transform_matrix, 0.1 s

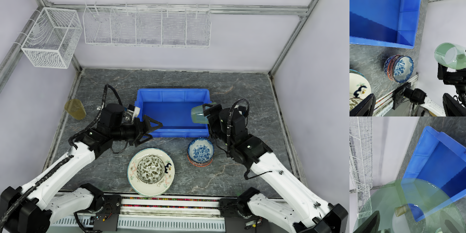R 301 -136 260, 81 34 -48, -37 -32 -87, 78. L 240 70 221, 30 -81 -50, 14 -48 86, 87. Camera -104 -15 930, 50 1 -86, 3 -100 1
right matrix: 0.451 -0.374 0.810 0.301 -0.883 -0.321 0.343 -0.136 0.132 -0.870 -0.475 0.260; gripper: 0.078
left matrix: 0.943 0.140 0.302 0.240 0.331 -0.484 -0.810 0.070 0.033 0.864 -0.503 0.221; gripper: 0.087

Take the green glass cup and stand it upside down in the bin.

right matrix: 0.473 -0.273 0.838 0.310 -0.881 -0.153 0.448 -0.094 0.006 -0.950 -0.313 0.292; gripper: 0.037
left matrix: 0.944 0.067 0.324 0.252 0.329 -0.280 -0.902 0.066 0.030 0.958 -0.286 0.263; gripper: 0.088
